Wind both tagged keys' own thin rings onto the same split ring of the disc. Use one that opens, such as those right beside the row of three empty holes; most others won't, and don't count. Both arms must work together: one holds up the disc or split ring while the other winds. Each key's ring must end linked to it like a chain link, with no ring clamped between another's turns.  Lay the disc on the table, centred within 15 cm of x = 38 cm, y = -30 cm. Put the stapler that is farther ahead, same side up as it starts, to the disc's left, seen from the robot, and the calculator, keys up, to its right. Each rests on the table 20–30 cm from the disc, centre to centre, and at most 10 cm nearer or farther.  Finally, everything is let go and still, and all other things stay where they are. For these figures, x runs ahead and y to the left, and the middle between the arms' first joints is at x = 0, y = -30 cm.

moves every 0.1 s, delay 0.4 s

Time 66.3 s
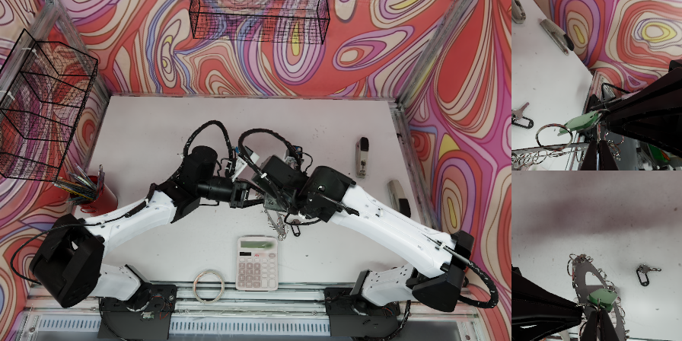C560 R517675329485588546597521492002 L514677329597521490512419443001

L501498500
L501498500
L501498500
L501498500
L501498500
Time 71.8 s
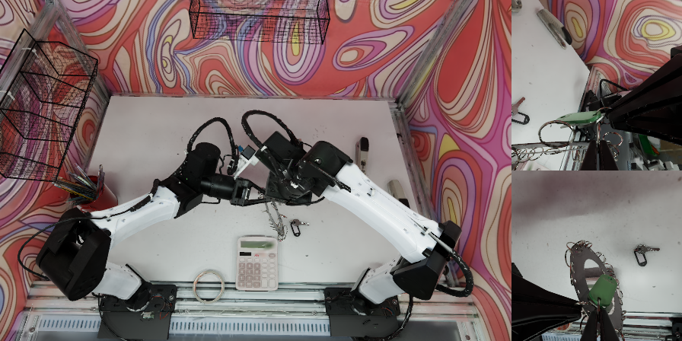C560 R518676330485596525597519485002 L514679329596522486511415448001

R498501500 L502494501
R497502500 L501494500
R497502500 L501495499
R497502500 L501496499
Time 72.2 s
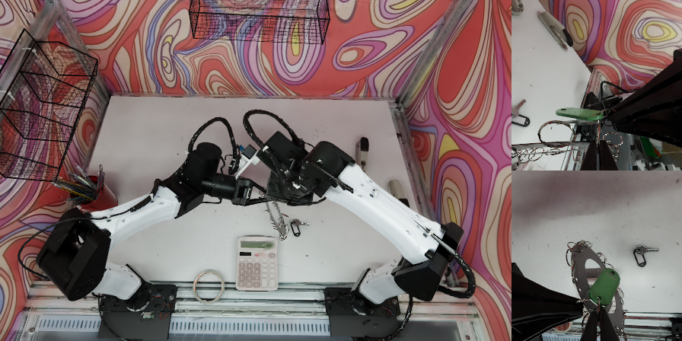C560 R519675330485595526597520485002 L515678330597522487512416447001

R497502500 L501496499
R497502500 L501496499
R497502500 L501496499
R497502500 L501496499
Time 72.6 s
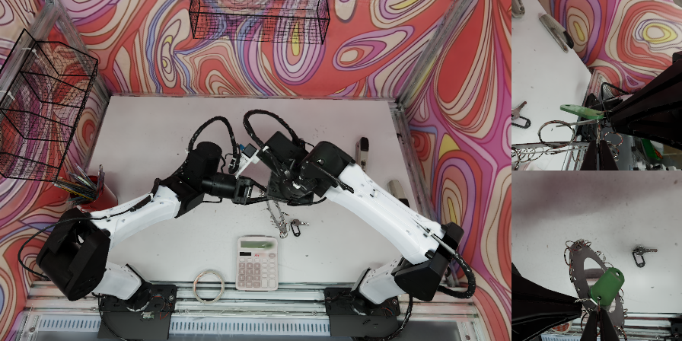C560 R519675330485595527597519485002 L516678330597522488513416447001

R497502500 L501496499
R497502500 L501497499
R497501500 L501497499
R497501500 L501497499
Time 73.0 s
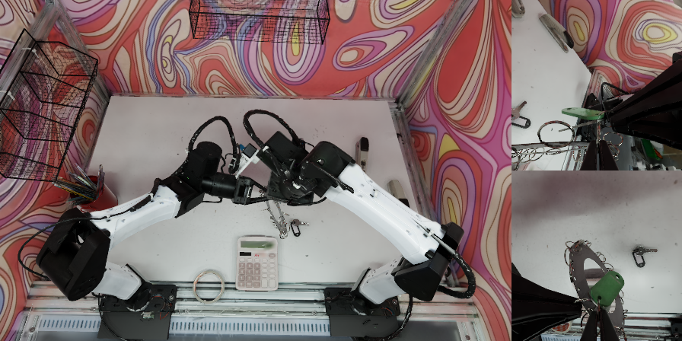C560 R519675330485595527597519485002 L516678330597523488513416447001

R497501500 L501497499
R497501500 L500496498
R497501500 L500495497
R497501500 L500494496
R497501500 L500493495
R498501501 L500492495
R498501500 L501491494
R497501500 L501490493
R498501501 L501489492
R497501501 L501489492
R497501501 L500489493
R497501501 L500489493
R497501501 L500489493
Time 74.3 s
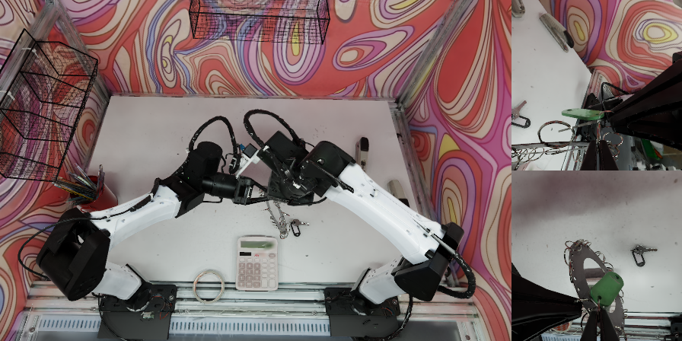C560 R519675330485595526597519485002 L516678330597523488513416447001

R497500502 L500489493
R497500502 L500489494501502497499
R497500502 L501489494502502497499
R498500502 L501490495502502496499
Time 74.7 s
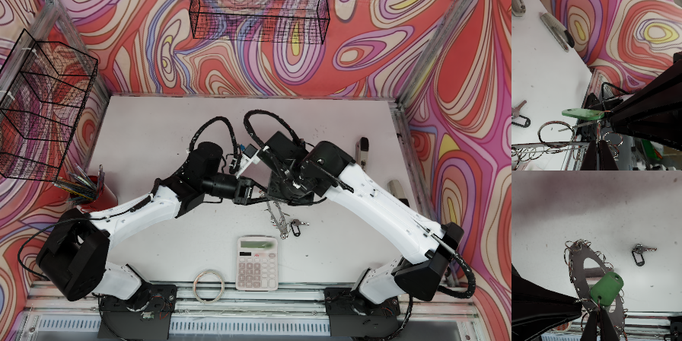C560 R519675330485595526597519485002 L516678330596523488514416448001

R498500502 L501490495503503496499
R498500502 L501490496503503496499
R498500502 L501490496503503496499
R498500502 L501491496503503496499
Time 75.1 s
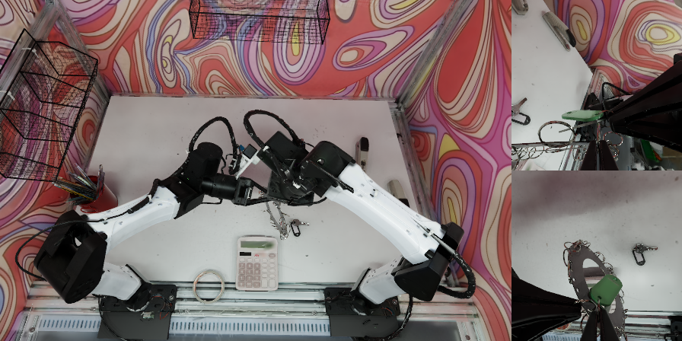C560 R519675329485596525597519485002 L515677329596525489516415449001

R498500502 L501491496503503496499
R498500502 L501491496503503496499
R498500502 L501491496503503496499
R498500502 L501493497503502497499
R499499503 L501497497
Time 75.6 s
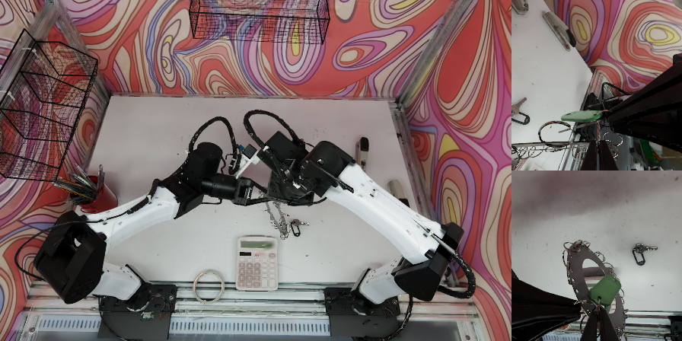C560 R519675329485596525597519485002 L515677329596525489516415450001

R499499503 L501497497
R499499503 L501497497
R499499503 L501497497
R499499503 L500498498
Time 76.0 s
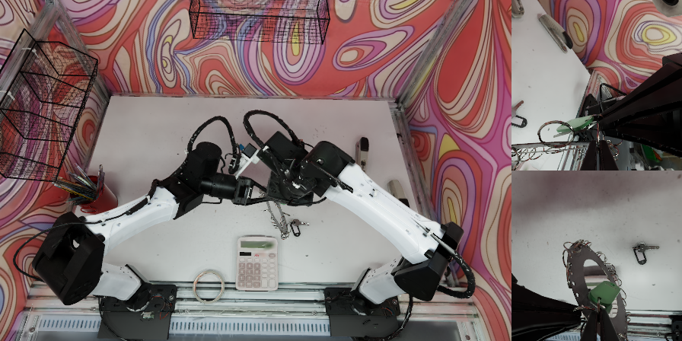C560 R519675329484596525597520485002 L516676329597523489514416448001

R499499503 L500498498
R499499503 L501498498
R499499503 L500498498
R499499504 L500498498
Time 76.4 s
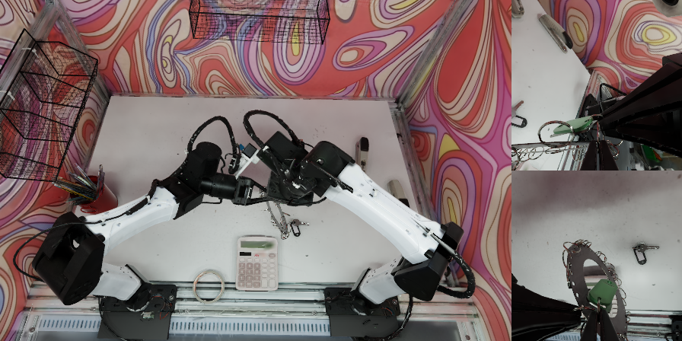C560 R519675329484596525597520485002 L516676329597523489514416448001

R500499504 L500498498
R499499503 L500498498
R499499503 L500498498
R499499504 L500498498
R499499504 L500498498
R499499503 L500498498
R499499503 L500498498
R499499503 L500498498
R499499504 L502499498
R499499504 L503500499
R499499503 L503502500502502499499
R499499504 L503503501504502499499
R499499504 L503504502506503498499
R499499504 L503505503508503498499
R499500503 L502507504510504498499
R499500504 L502508505511504498499
R499500504 L501509505513505498499
R501500505503501499500 L500511506514505499499
R500500505503501499500 L499512507516505499499
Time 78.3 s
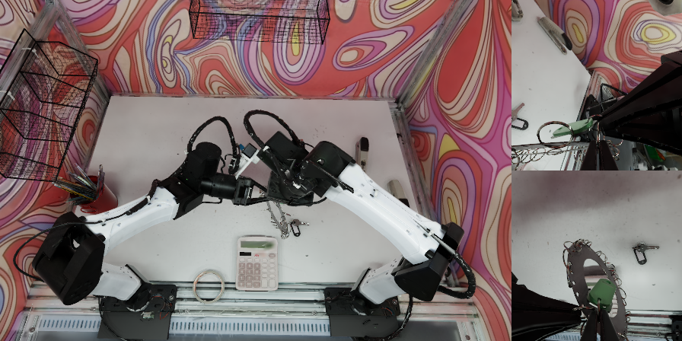C560 R519675329484596525597520485002 L516676329597522489513418445001

R500500505503501499500 L499513508518505499499
R500500505503501499500 L499512508513503500499
R500500505503501499500 L499512507508502500499
R500500505503501499500 L499512507503500501499
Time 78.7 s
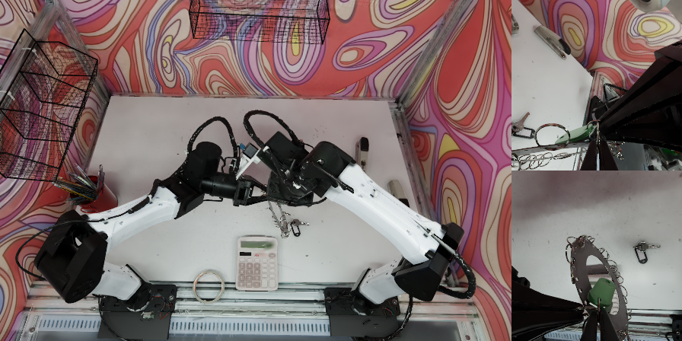C560 R519675329483596524597520485002 L516675330597521488508425434001

R500500505503501499500 L499511507
R500500505503501499500 L499511507
R500500505503501499500 L499512507
R500500505503501499500 L499511507
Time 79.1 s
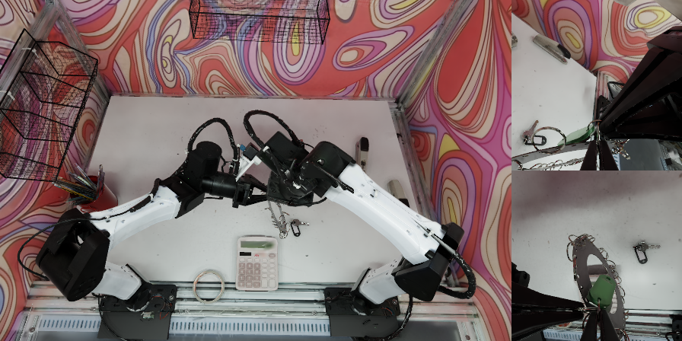C560 R519675329484596524597520485002 L516676330597520487504434425001

R500500505503501499500 L499512507
R500500505503501499500 L499512507
R500500505503501499500 L499512507
R500500504503501499500 L499512506
R500500504503501499500 L499511506
R500500505503501499500 L499512506
R500501504 L499512506
R500501504 L498512506
R500501504 L498509503492498503499
R500501504 L498506500485497504499
R500501504 L496504499480496504499
R500501504 L495502498476495505499
R500501504 L491502498477495505499
R500501504 L487502499479495505499
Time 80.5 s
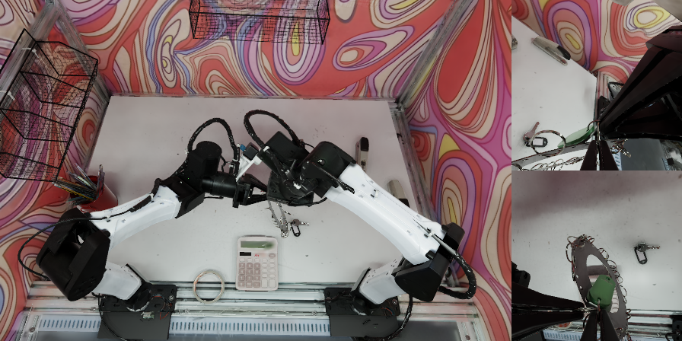C560 R519675329484595525597521485002 L516675330597520487503434425001

R500501505503500498500 L488503499484496504499
R502502505502501498500 L487505500489497503499
R504502505502501497500 L486506499492499503499
R505503505502502496500 L487506499493499503499
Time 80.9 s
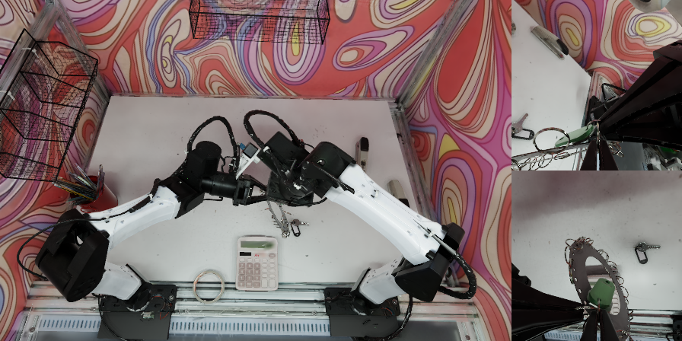C560 R518675329483595525597521485002 L516675330597520487507423437001

R507503504502502495500 L490507499493500503499
R509504504502502494500 L492508499494500503499
R510504504502502494500 L496509498494500503499
R510504504502502494500 L499510498494500503499
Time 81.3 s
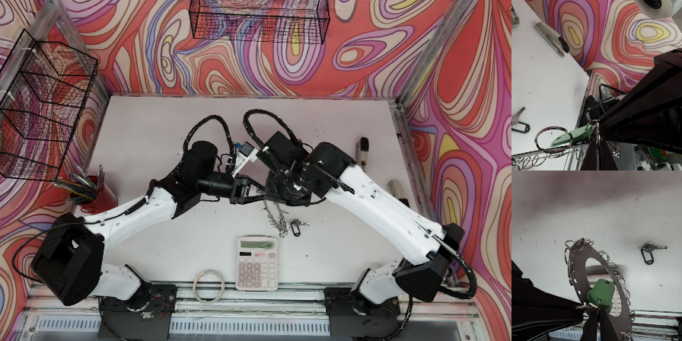C560 R516674329480595525596524486002 L514674330597520488509419442001

R510504504502502494500 L500510498494500503499
R510504504502502494500 L500510498494500503499
R510504504502502494500 L500510498494500503499
R510504504502502494500 L500510498494500503499
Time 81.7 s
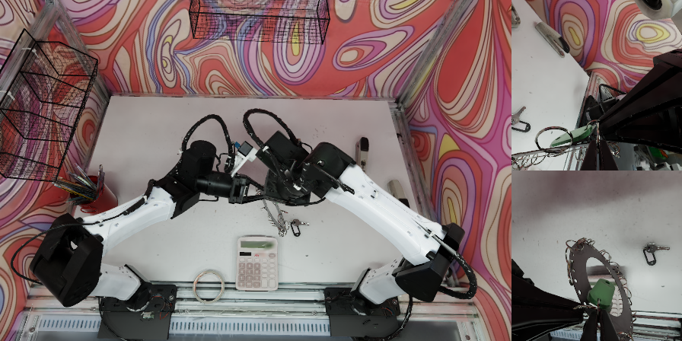C560 R516674329479594526596525487002 L514674330597520488510419442001

R510504504501502494500 L500510498494500503499
R510504504502502494500 L500510498495500503499
R510504504502502494500 L500510498495500503499
R510504504502502494500 L500509498495500503499
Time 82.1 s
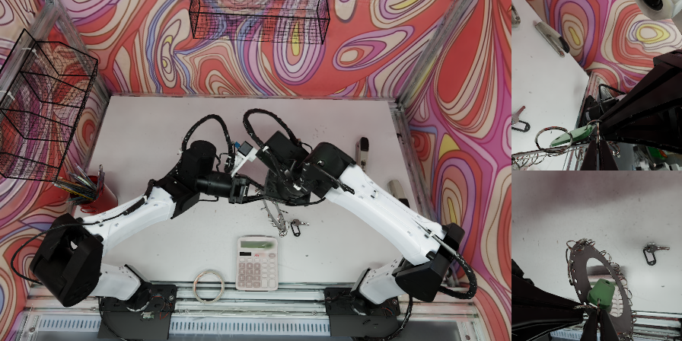C560 R516674329479594526596525487002 L514674330597520488510418443001

R510504504502502494500 L500509499495500503499
R510504504502502494500 L499509499496500502499
R510504504502502494500 L499509499496500502499
R510504505502502494500 L499509499497500502499
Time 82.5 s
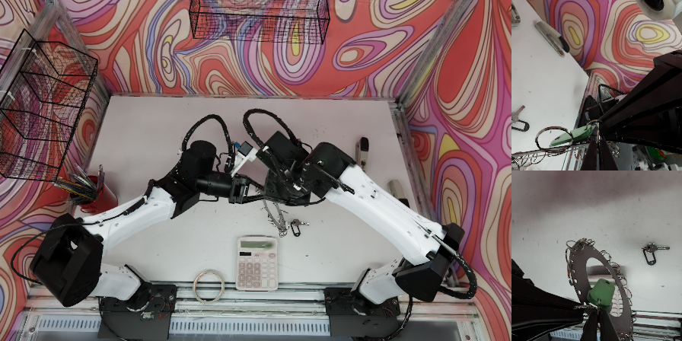C560 R516674329479594525596525487002 L514674330597520488510418444001

R509504505502502494500 L499508499497500502499
R509503505502502494500 L499508500498500502499
R509503505503502494500 L499508500
R509502506503502495500 L499507500
